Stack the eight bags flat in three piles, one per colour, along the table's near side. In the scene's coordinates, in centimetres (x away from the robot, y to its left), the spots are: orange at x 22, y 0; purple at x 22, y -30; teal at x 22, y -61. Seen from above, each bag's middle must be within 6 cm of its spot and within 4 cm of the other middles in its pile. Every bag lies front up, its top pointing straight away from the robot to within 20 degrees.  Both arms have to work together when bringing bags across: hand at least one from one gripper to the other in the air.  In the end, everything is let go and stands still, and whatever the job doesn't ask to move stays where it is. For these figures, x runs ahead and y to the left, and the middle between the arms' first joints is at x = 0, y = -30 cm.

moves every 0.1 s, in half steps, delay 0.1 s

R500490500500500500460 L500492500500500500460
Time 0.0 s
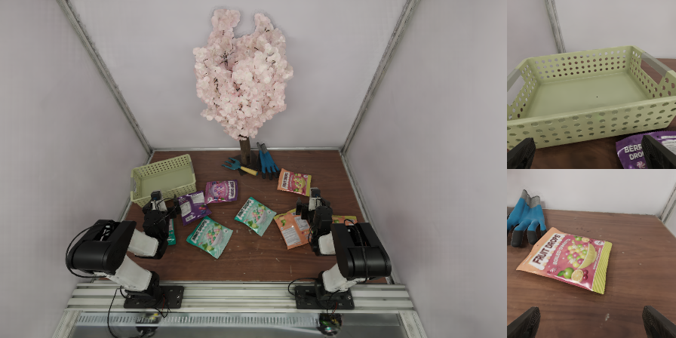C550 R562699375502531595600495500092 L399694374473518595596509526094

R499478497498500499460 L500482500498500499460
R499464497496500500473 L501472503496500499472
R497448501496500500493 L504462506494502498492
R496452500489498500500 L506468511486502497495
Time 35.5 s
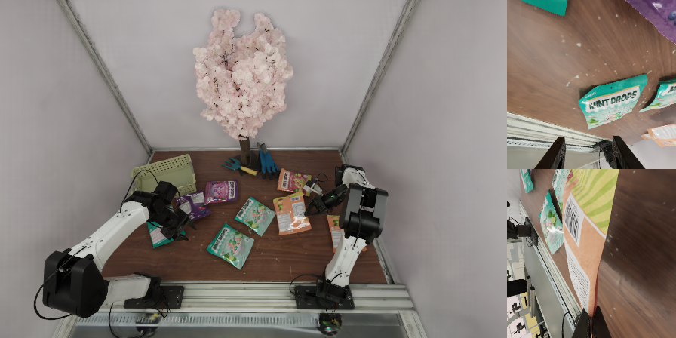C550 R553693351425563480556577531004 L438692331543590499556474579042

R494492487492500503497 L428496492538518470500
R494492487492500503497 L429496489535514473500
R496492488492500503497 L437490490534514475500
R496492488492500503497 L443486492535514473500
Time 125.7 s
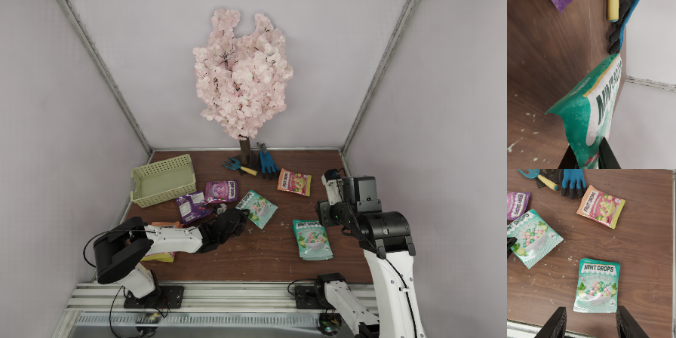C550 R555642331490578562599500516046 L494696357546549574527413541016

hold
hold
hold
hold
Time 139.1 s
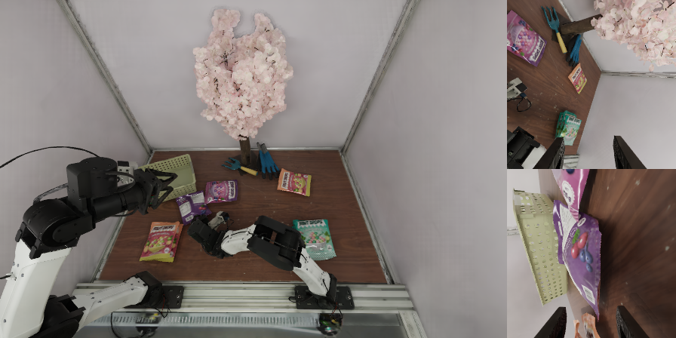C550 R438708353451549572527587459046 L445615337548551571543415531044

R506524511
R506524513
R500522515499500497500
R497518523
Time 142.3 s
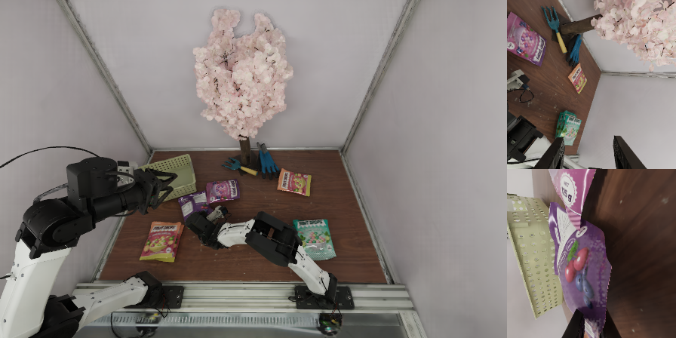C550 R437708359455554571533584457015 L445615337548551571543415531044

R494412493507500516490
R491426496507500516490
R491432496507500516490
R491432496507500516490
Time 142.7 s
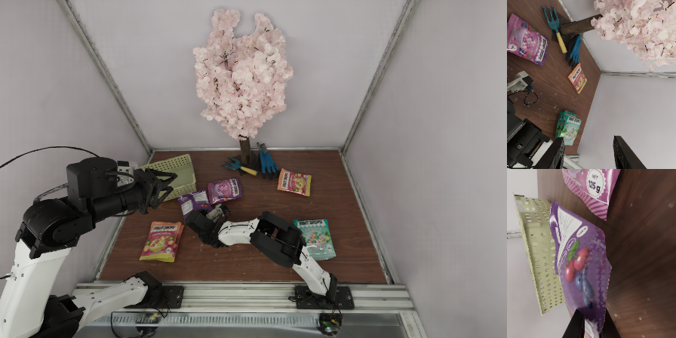C550 R438704359455554571533584457015 L445615337548551571543415531044

R491430496507500516490
R491436496507500514490
R493454497504502510490
R496478500502502505490
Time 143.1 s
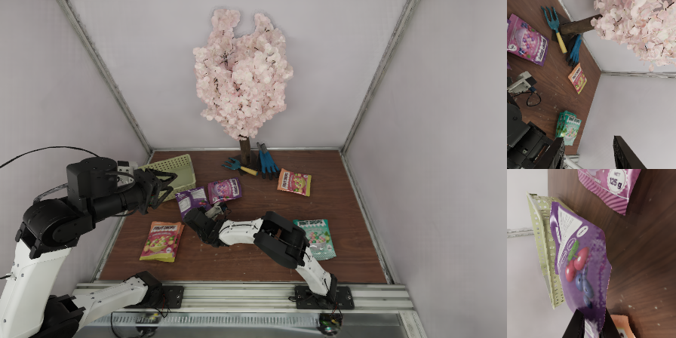C550 R437697358452551572529586459015 L445615337548550571543415531044

R499498504
R500502506
R500502506
R500502504
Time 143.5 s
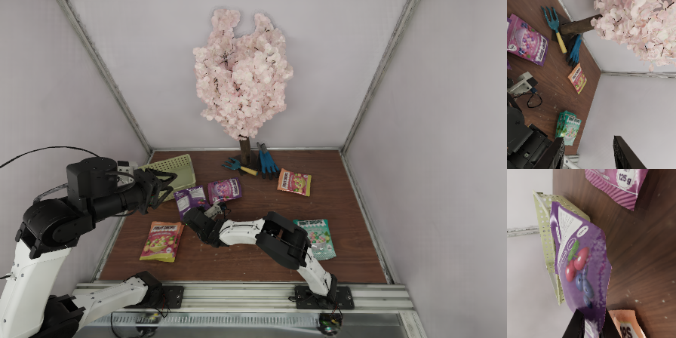C550 R437695358452550572528587459015 L445615337548550571543415531044

R499504504
R499506502
R499506502
R499508502
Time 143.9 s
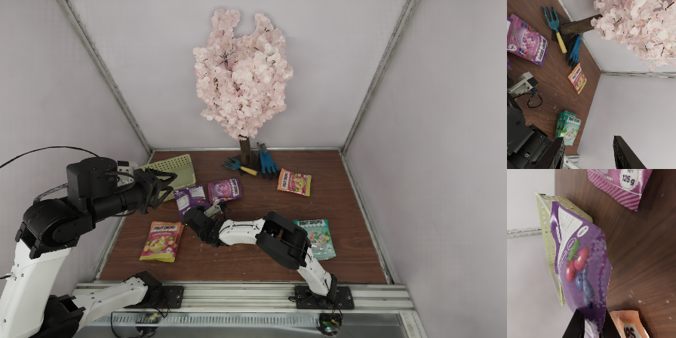C550 R436694358452549573527587459015 L445615337548550571543415530044

R502510501
R502510501
R502510501
R502510501
R500510500
R500510500
R500510500
R500508500
hold
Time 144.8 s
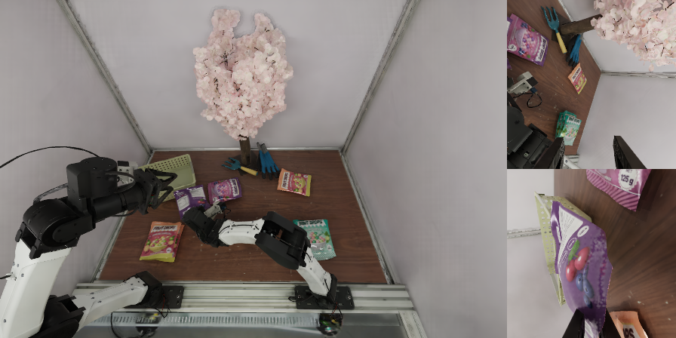C550 R436695358452549572528587459014 L445615337548550571543415530044

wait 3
R509480495505498493490
R517460490508496486490
R545444475518490466490
R568424460526484450490
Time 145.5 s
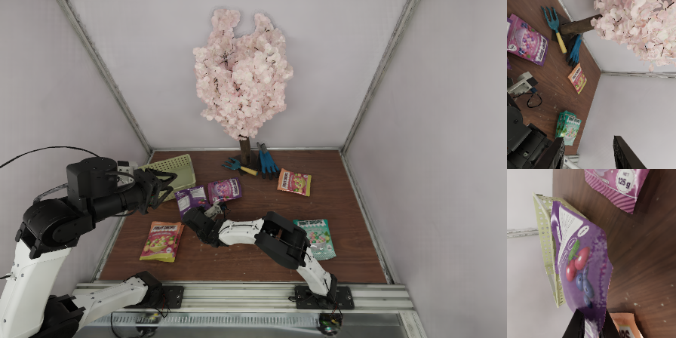C550 R437696358454551573532586460014 L445615337548550571543415530044

R590412448535476434490
R605418443540472421490
R612446446540470411490
R618470448540470402490
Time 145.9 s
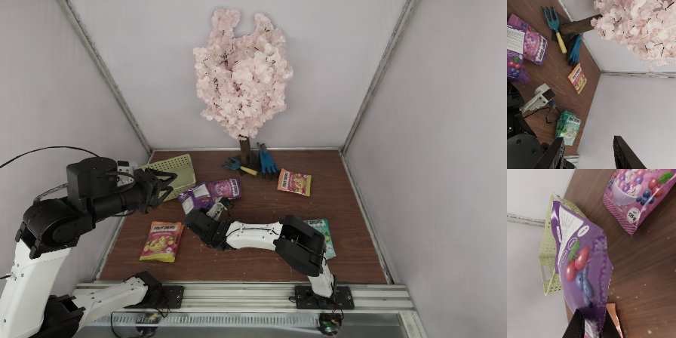C550 R447684351459551576557579478014 L445615337548550571543415530044

R614482453537470396490
R610482458536472394490
R599476462534472395490
R591476466532472394490
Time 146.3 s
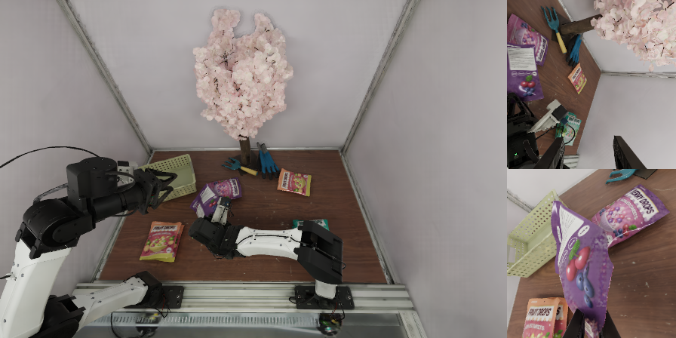C550 R460680344470553579588548500014 L445615337548550571543415530044

R583478471528470393490
R573476473526470392490
R561472477525470396490
R554472479522468397490
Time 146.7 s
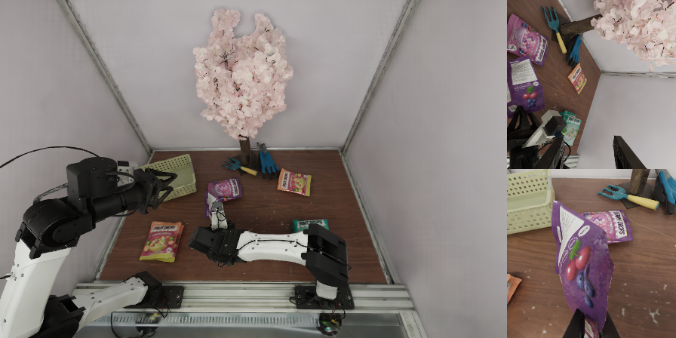C550 R468679339483555582598501519014 L445615337548550571543415530044

R552486478519468393490
R551500480515468387490
R551512480513468387490
R554514479511466386490
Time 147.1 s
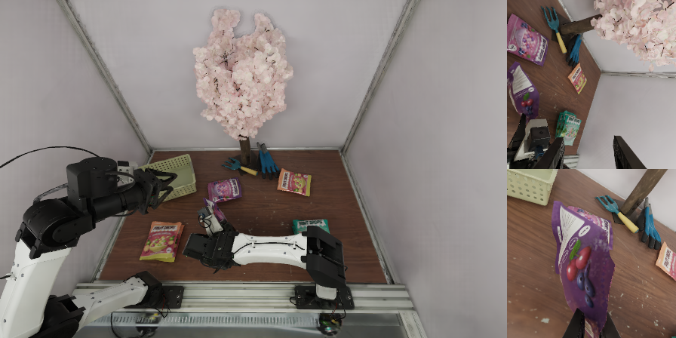C550 R471677336493554584585458533014 L445615337548550571543415530044

R556512479510466385490
R551508480509464387490
R546512482508466395490
R547520484507468402490
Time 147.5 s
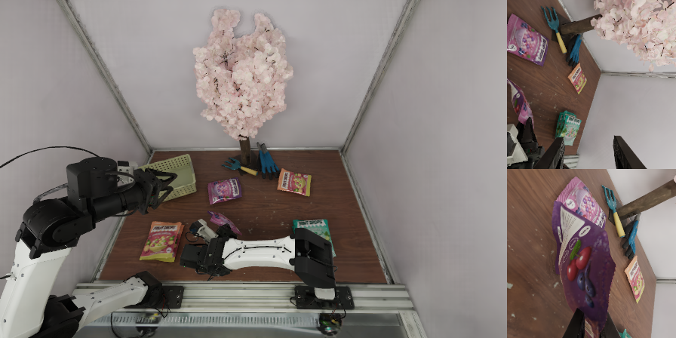C550 R475681332504553585549425545014 L445615337548550571543415530044

R543528489507476419490
R539536494507482434490
R536526497507488451490
R533514498506492464490
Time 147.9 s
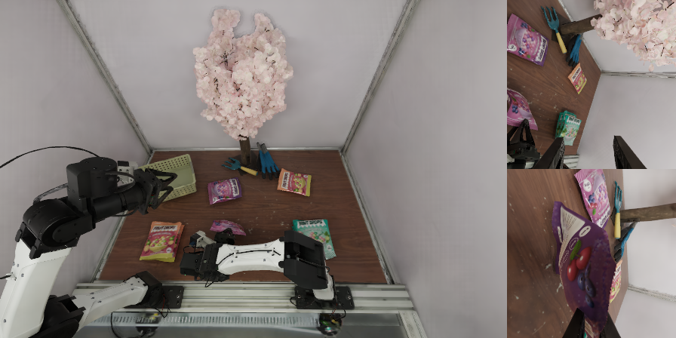C550 R477686331509550586519414548014 L445615337548550571543415530044

R529502499506494474490
R529500499506496479490
R529500499506498479490
R529498499506498481490
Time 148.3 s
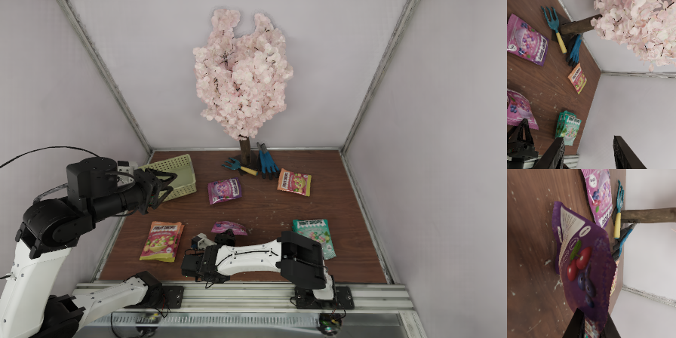C550 R477687331510549586513413548014 L445615337548550571543415530044

R525496497505498483490
R520498497503498486490
R513496499501500492490
R506494500
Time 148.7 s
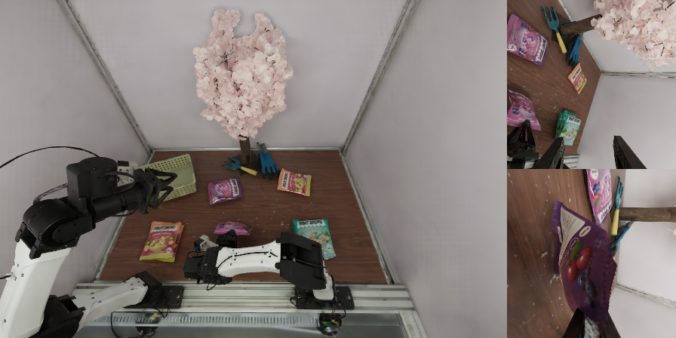C550 R480688330513547587506412547014 L445615337548550571543415530044

R502494501
R499496502
R497496501
R497496501
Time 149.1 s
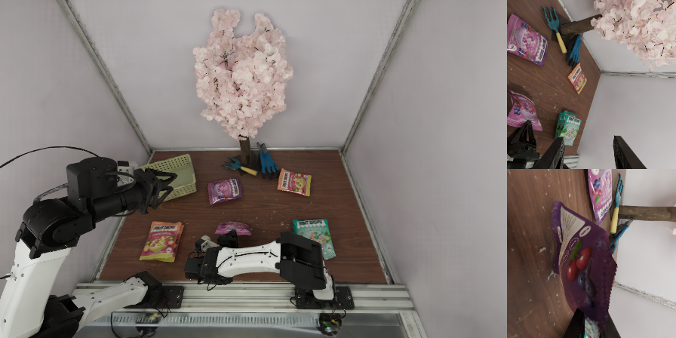C550 R481687330514547587505412546014 L445615337548550571543415530044

R497496501
R496496500
R497496501
R497496501
R497498501
R497498501
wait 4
R490494503501496503490
R485490505500492500490
R488498504500492500490
R493508501
R497518501
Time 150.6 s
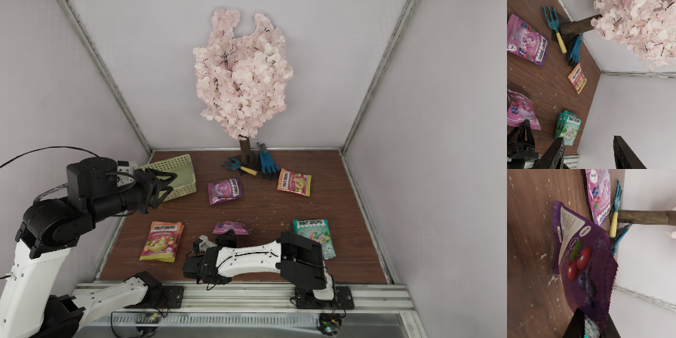C550 R479687330511547588506412546014 L445615337548550571543415530044

R504528500
R506538491500498494507
R506548485500498494500
R505560483499500493500
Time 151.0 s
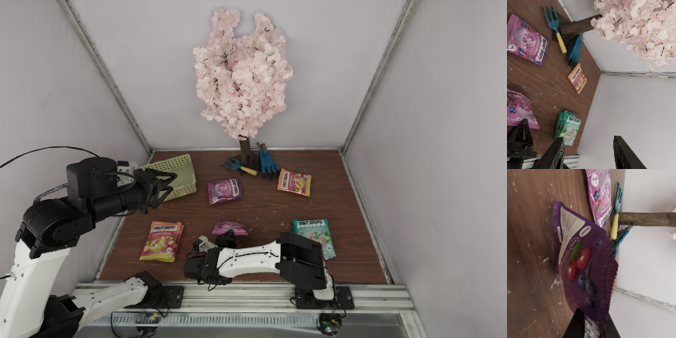C550 R478689330510546588507411546014 L445615337548550571543415530044

R505574478499500493500
R503588475497500492500
R506602474491500494500
R508616475485502494500
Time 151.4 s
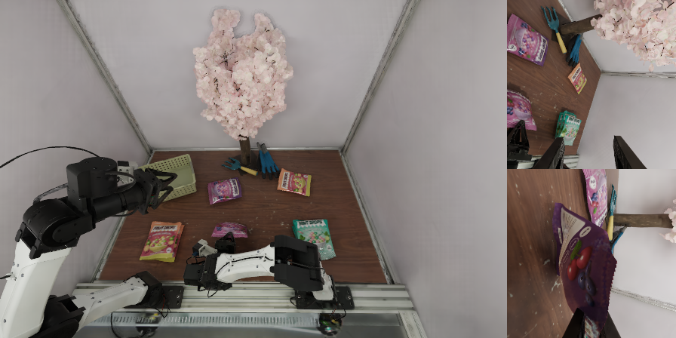C550 R477691329509540591505408539014 L445615337548550571543415530044

R512624477481504494500
R513624479481504494500
R515612480483504495500
R511588483484502498514
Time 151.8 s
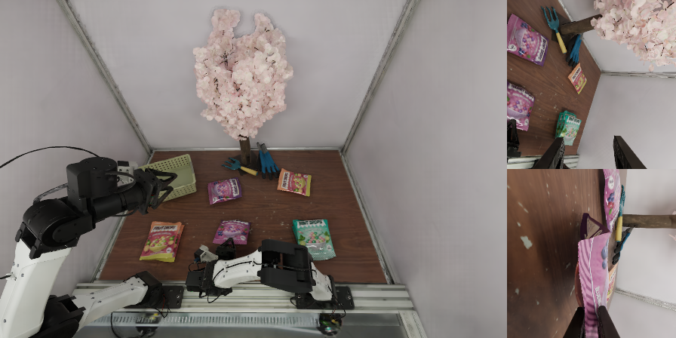C550 R477701328509540591505408540014 L445615337548550571543415530044

R512572486484502496500
R513558490485502494500
R514550493488500493496
R517546496489500491506
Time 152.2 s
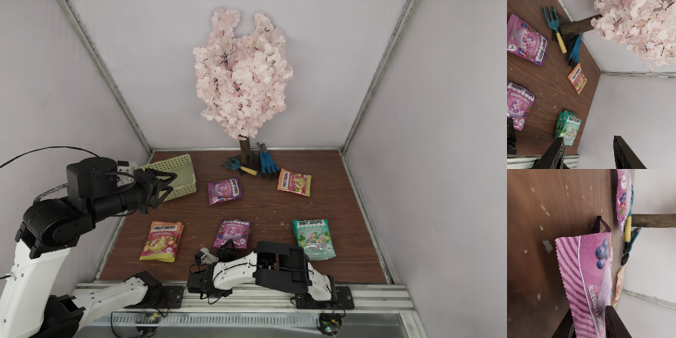C550 R476706327508543590508410542026 L445615337548550571543415530044

R519542497489500489507
R516540491490500487509
R515538489490500487500
R515538474490500487500
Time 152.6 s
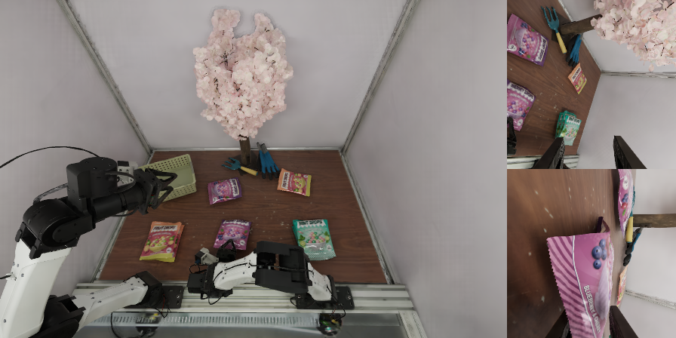C550 R476707327508543590509410542035 L445615337548550571543415530044

R515536458490500487500
R510536437490500487500
R509534424490500487500
R515526431491502485500
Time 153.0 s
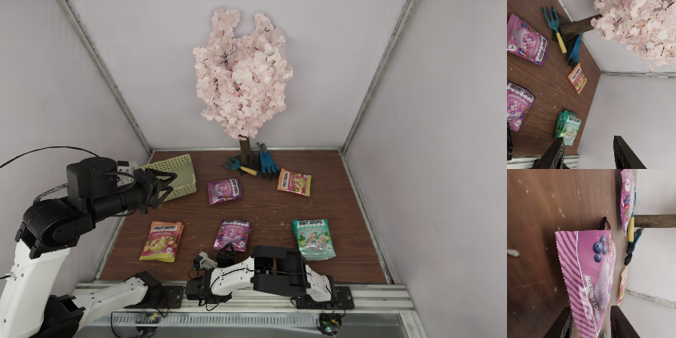C550 R475707321507543590510410543036 L445615337548550571543415530044

R525518443491504484500
R531494461492506482500
R532472470492506482500
R530456478492506482508
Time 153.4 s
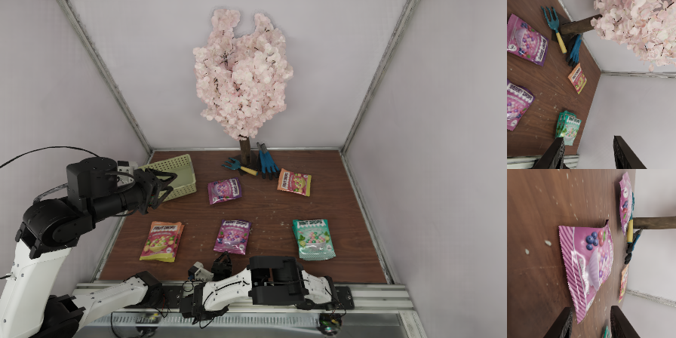C550 R473703313505544590510410543036 L445615337548550571543415530044

R532446480492504482508
R532452485491504484500
R530460489491504485500
R530482490491504485500
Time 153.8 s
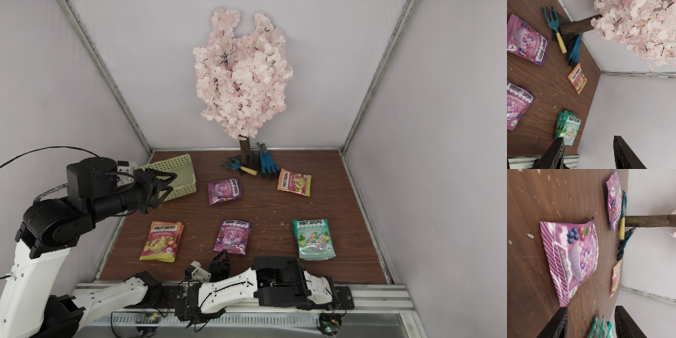C550 R473694312507543590509410543043 L445615337548550571543415530044

R527500492491502485500
R525508491493502486500
R523510490492502488500
R523510490492502488500
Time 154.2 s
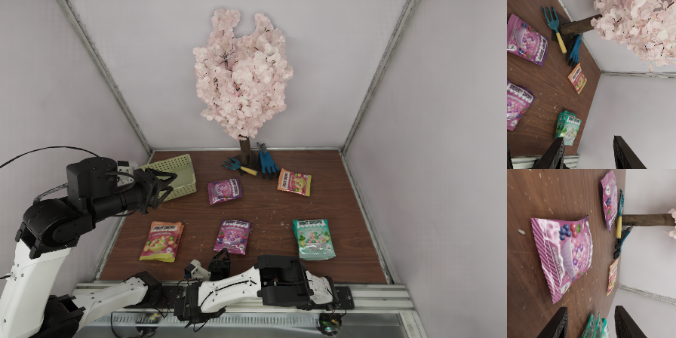C550 R474692312507543590508410543043 L445615337548550571543415530044

R521510491492502488500
R518510492493502491500
R516508493495502491500
R510506496498502495500
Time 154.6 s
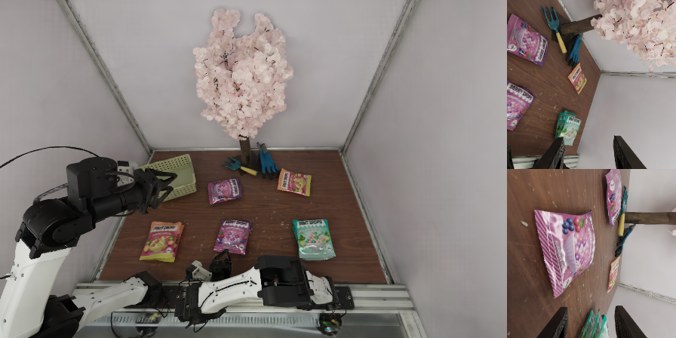C550 R476692311509545589506411545043 L445615337548550571543415530044

R507504499
R502504501
hold
hold
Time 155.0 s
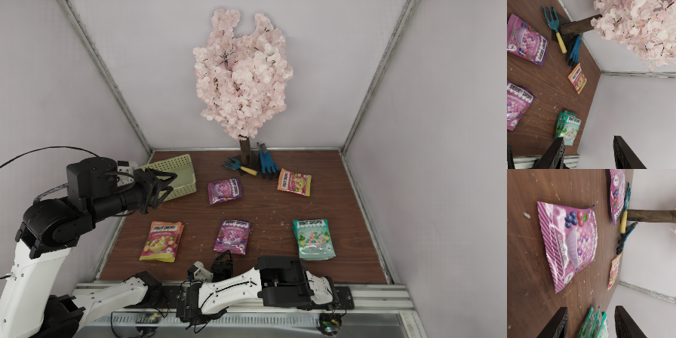C550 R477693310511546588504411546043 L445615337548550571543415530044

hold
R496488509498504510505
R495474517496510520505
R494472532492522542500
R488474547489534560500
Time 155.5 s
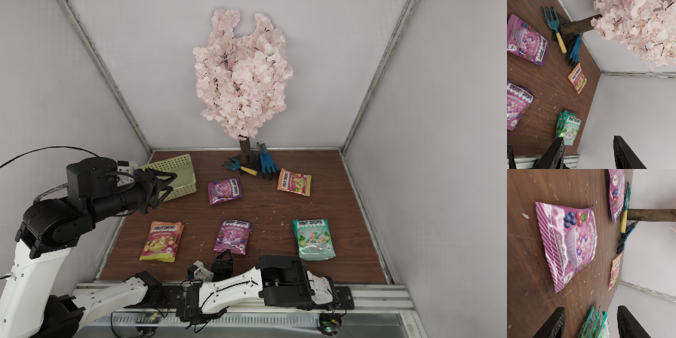C550 R477692311511547588508412546048 L445615337548550571543415530044

R482486562488544579500
R475500568486550589500
R468508573486552598500
R465510576488552601500
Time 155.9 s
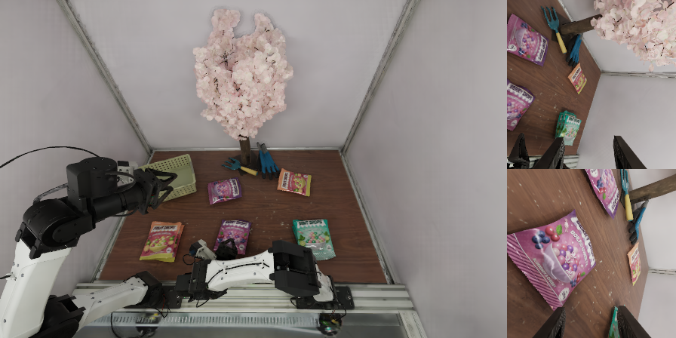C550 R477689321512556582547424545048 L445615337548550571543415530044

R459508585489554603500
R455502592490554606500
R454498602490554606500
R455496611490554606500
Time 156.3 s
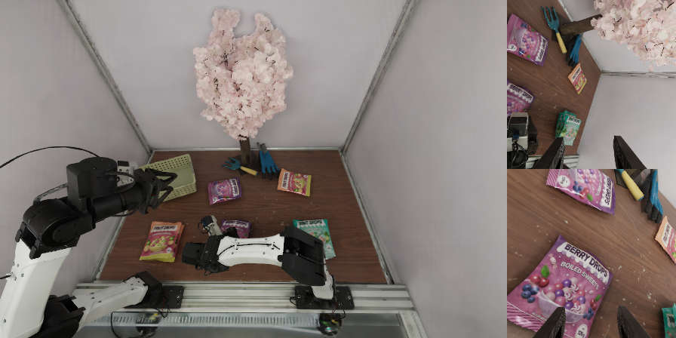C550 R476691334509565575585456528048 L445615337548550571543415530044

R456492616492556607500
R457490618492556607500
R458488610492554607500
R457484606491552608500
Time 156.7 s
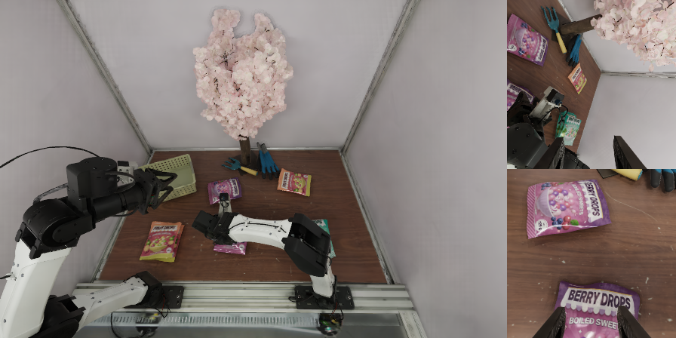C550 R475693352501571570600499499048 L445615337548550571543415530044

R457482595493552609500
R457476591493552609500
R457470586492550611500
R457466584494550612500
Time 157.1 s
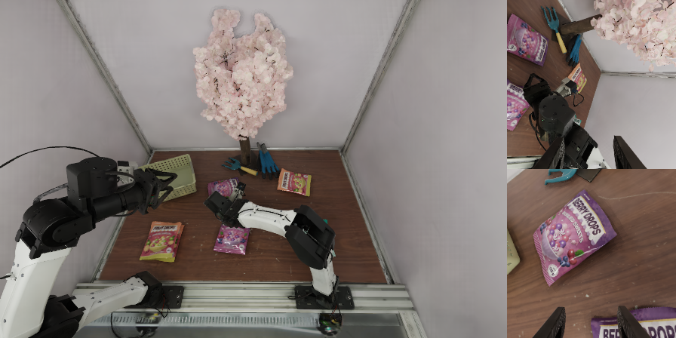C550 R474693365488573567585542470048 L445615337548550571543415530044

R462472578494546605500
R465474572495540599500
R466488557498530581500
R468500547500522565500
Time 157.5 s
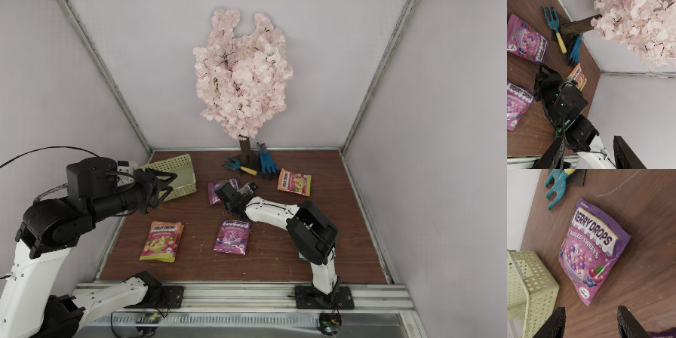C550 R473694375474569568549570448048 L445615337548550571543415530044

R469500535504512545500
R474498528505506530500
R479496526508502518500
R484496524507500514500
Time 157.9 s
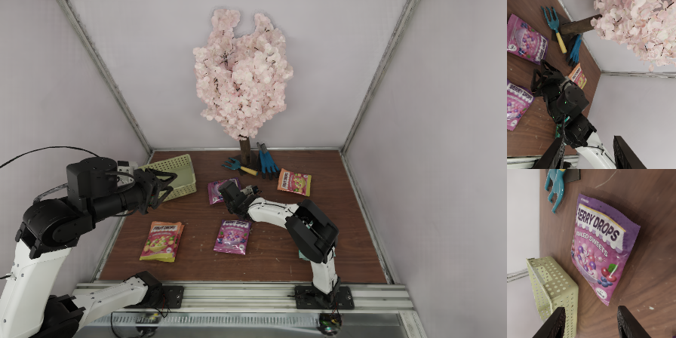C550 R471694377467565569531576443048 L445615337548550572543415530044

R487500523507500509500
R489502522506500507500
R491502518507500505500
R493496512505500504500
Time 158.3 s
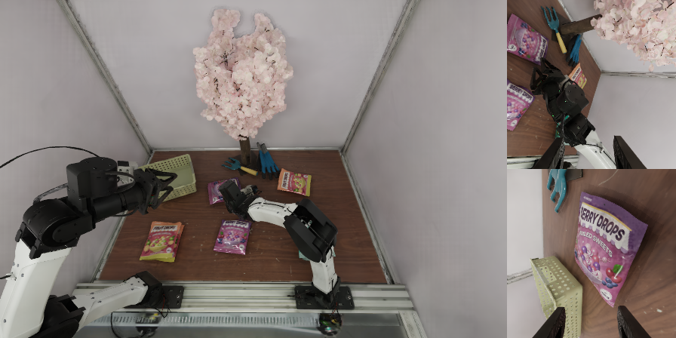C550 R470695379465563569529578444048 L445615337548550572543415530044

R493490508505498504500
R496492505
R499496502
hold
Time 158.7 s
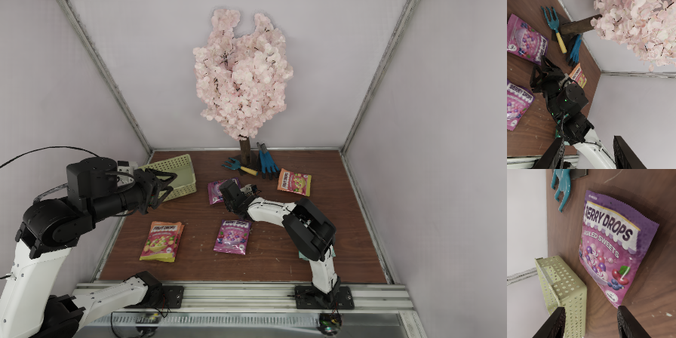C550 R469694380464561571526580445048 L445615337548550572543415530044

hold
hold
R499522497497502497500
R494542498495506496500
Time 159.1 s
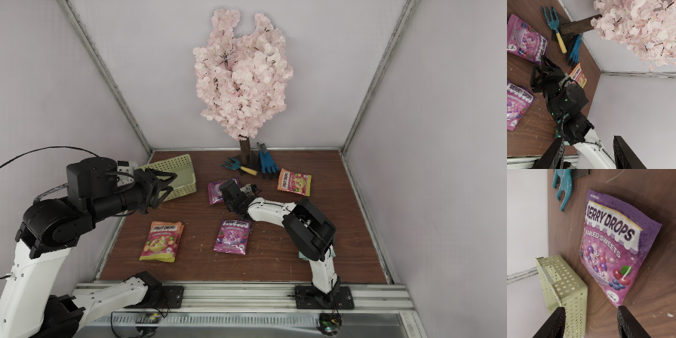C550 R469694380463560571527580446048 L445615337548550572543415530044

R494562498497506497500
R497574497496506499500
R498560499
R494544504503504503500
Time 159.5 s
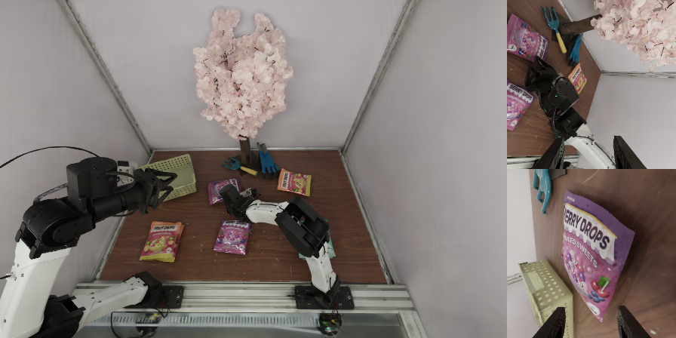C550 R470704380466564569530577443048 L445615337548550572543415530044

R490526509504504506500
R490518509504504506500
R491514507502504505500
R491512507
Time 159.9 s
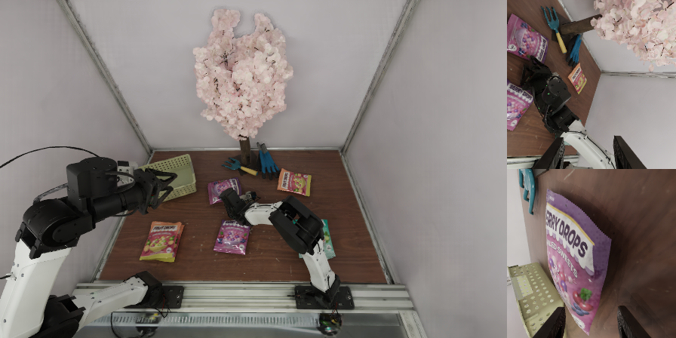C550 R469710380466563569529577444048 L445615337548550572543415530044

R493512508
R492512510
R490510515500504500500
R487510521
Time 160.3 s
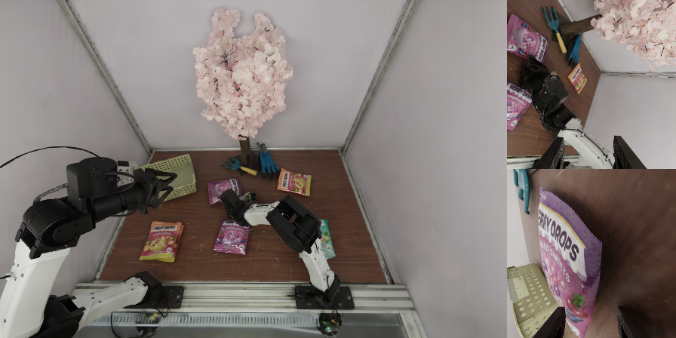C550 R468712381465563570529578444048 L445615337548550572543415530044

R484512528
R487512533
R487510538
R485508537496502499500
